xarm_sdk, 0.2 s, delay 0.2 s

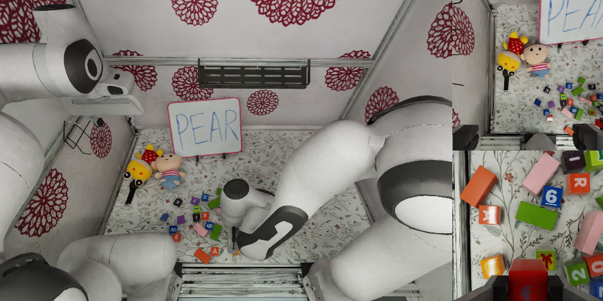R 160 34 93, -2 1 -100, 100 -3 -2, 29. L 330 374 466, 0 0 -100, 1 -100 0, 78. Camera -125 62 888, 64 -1 -77, 0 -100 0
right.set_servo_cartesian([159.6, 33.5, 93.0, -178.8, -0.5, 88.2])
right.set_gripper_position(311)
left.set_servo_cartesian([330.5, 373.7, 466.0, 179.9, 0.2, 0.8])
left.set_gripper_position(847)

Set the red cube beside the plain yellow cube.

right.set_servo_cartesian([203.6, -35.7, 111.0, -180.0, 0.3, 89.1])
right.set_gripper_position(196)
left.set_servo_cartesian([330.4, 373.7, 466.1, 180.0, 0.2, 0.8])
left.set_gripper_position(850)
